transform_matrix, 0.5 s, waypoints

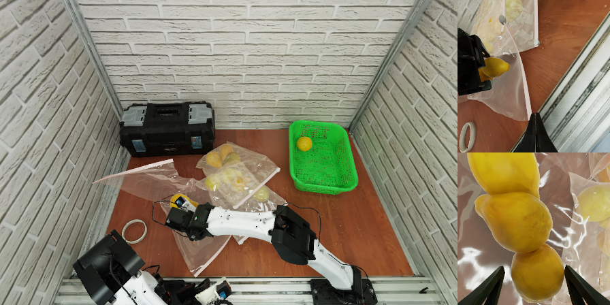R 235 157 48, 55 3 -84, 62 -69 38, 76. L 17 134 72, 74 -27 -62, -64 -55 -53, 0. Camera -127 67 883, 63 -1 -78, -1 -100 0
right matrix: 0.565 0.617 0.548 0.235 0.725 -0.688 0.028 0.157 0.394 0.381 -0.836 0.048; gripper: 0.076
left matrix: 0.203 -0.644 0.738 0.017 -0.789 -0.554 -0.266 0.134 0.579 -0.528 -0.621 0.072; gripper: 0.000

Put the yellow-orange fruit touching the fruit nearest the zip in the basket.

right matrix: 0.568 0.630 0.530 0.235 0.733 -0.680 0.022 0.154 0.374 0.376 -0.848 0.039; gripper: 0.061
left matrix: 0.204 -0.643 0.738 0.017 -0.790 -0.553 -0.265 0.134 0.579 -0.529 -0.621 0.072
